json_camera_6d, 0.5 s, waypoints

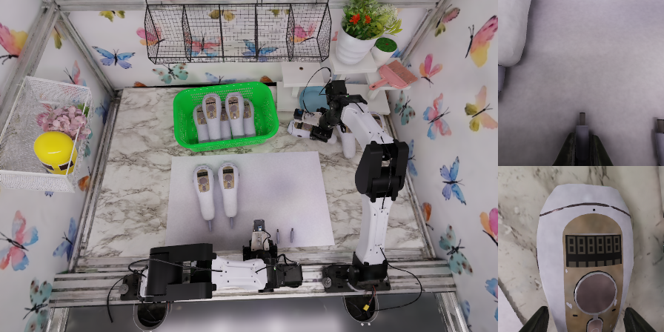R 251 -136 1011, -19 18 96, 30 -93 23, 63. L 30 236 862, -5 -34 94, 100 -4 4, 16. Camera 894, 2 -44 -90
{"right": {"position": [0.251, -0.136, 1.011], "rotation": [-0.935, -0.333, -0.124, 0.299, -0.925, 0.234], "gripper": 0.063}, "left": {"position": [0.030, 0.236, 0.862], "rotation": [-0.029, -0.938, -0.344, 0.998, -0.045, 0.039], "gripper": 0.016}}

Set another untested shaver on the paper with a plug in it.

{"right": {"position": [0.255, -0.131, 1.026], "rotation": [-0.937, -0.326, -0.126, 0.289, -0.925, 0.246], "gripper": 0.023}, "left": {"position": [0.028, 0.238, 0.865], "rotation": [-0.023, -0.940, -0.340, 0.998, -0.041, 0.047], "gripper": 0.000}}
